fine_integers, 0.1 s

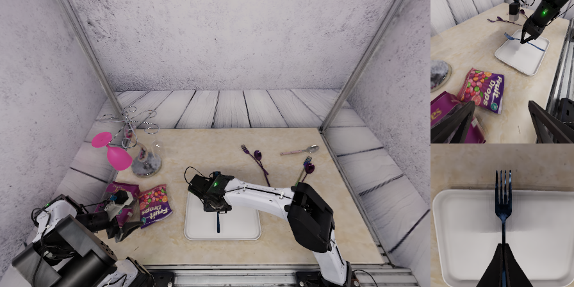R 262 56 59, 30 -1 -96, 1 -100 2, 5. L 194 348 142, 43 -68 -59, -83 -56 4, 83. Camera -60 63 800, 66 0 -75, 0 -100 -1
26229,5633,5854,30908,224,4667,458,19437,34842,14232,21788,-11237,10803,8308

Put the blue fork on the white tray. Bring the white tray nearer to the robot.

26331,5672,5913,30909,192,4683,0,19836,35470,14964,21729,-11480,11256,8428
